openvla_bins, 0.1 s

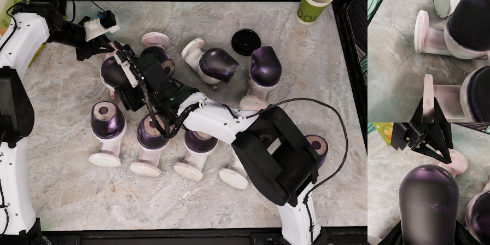R -145 -101 845, -59 -27 76, 73 -57 37, 63. L -204 -208 898, 66 10 74, 20 93 -30, 12. Camera 828, 2 -37 -93

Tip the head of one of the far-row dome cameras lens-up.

131 135 131 114 141 126 130 128 128 128 128 128 128 0
